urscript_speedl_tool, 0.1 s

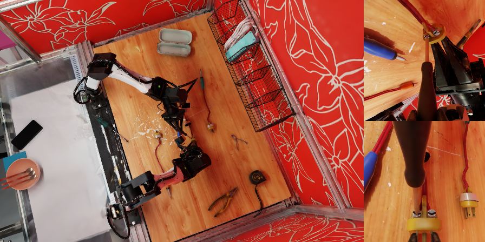R 64 1350 248, 12 61 79, 78 -55 30, 14. L -8 1284 307, 32 59 -74, 73 -65 -21, 18. Camera 1400, 1 97 26, 100 -1 0

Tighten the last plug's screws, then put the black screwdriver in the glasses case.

speedl(in_tool([-0.004, 0.001, -0.002, 0.00, 0.00, 0.00]), a=5) # right
rq_move(235) # right
speedl(in_tool([0.009, 0.000, -0.006, 0.46, 0.02, 0.74]), a=5) # left
rq_move(239) # left
